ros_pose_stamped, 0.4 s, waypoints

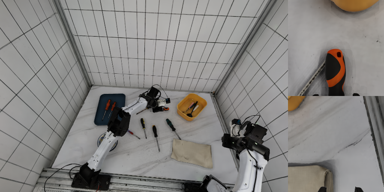R 226 -416 175, 55 -10 -83, -18 -98 -1, 30. L 514 -84 36, 26 -61 -75, -97 -17 -19, 35. Camera -107 21 857, 67 4 -74, 8 -100 2
right_pose: {position: {x: 0.2258, y: -0.4163, z: 0.1750}, orientation: {x: 0.952, y: -0.088, z: 0.293, w: 0.024}}
right_gripper: {position: 0.0298}
left_pose: {position: {x: 0.5140, y: -0.0837, z: 0.0359}, orientation: {x: 0.693, y: -0.628, z: 0.320, w: 0.150}}
left_gripper: {position: 0.0350}

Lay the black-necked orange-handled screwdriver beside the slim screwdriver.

right_pose: {position: {x: 0.2259, y: -0.4164, z: 0.1753}, orientation: {x: 0.952, y: -0.088, z: 0.293, w: 0.024}}
right_gripper: {position: 0.0299}
left_pose: {position: {x: 0.5181, y: -0.0872, z: 0.0179}, orientation: {x: 0.702, y: -0.622, z: 0.314, w: 0.146}}
left_gripper: {position: 0.0357}
